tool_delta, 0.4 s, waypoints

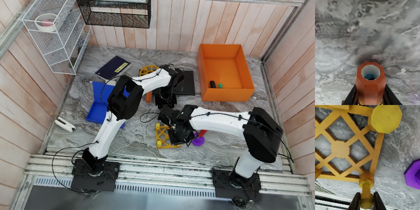R 108 840 320, 0 100 3, 97 -1 23, 19. L 51 870 498, 1 98 -18, 100 0 8, 29. Camera 894, 1 85 52, 100 -1 0

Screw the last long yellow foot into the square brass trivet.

R498502500499498500518 L501499499500501498471
